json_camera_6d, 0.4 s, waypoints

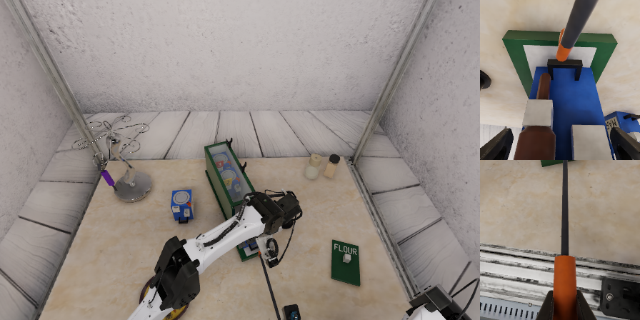R 110 433 595, -13 18 98, 99 -8 14, 20. L 42 229 835, -17 34 92, -91 30 -28, 94. Camera 863, 2 -69 -72
{"right": {"position": [0.110, 0.433, 0.595], "rotation": [-0.103, -0.981, 0.165, 0.986, -0.079, 0.144], "gripper": 0.020}, "left": {"position": [0.042, 0.229, 0.835], "rotation": [0.374, 0.890, -0.260, -0.912, 0.301, -0.281], "gripper": 0.094}}

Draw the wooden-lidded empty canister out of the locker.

{"right": {"position": [0.110, 0.435, 0.595], "rotation": [-0.094, -0.980, 0.177, 0.988, -0.070, 0.139], "gripper": 0.000}, "left": {"position": [0.037, 0.230, 0.839], "rotation": [0.373, 0.889, -0.265, -0.910, 0.295, -0.290], "gripper": 0.094}}
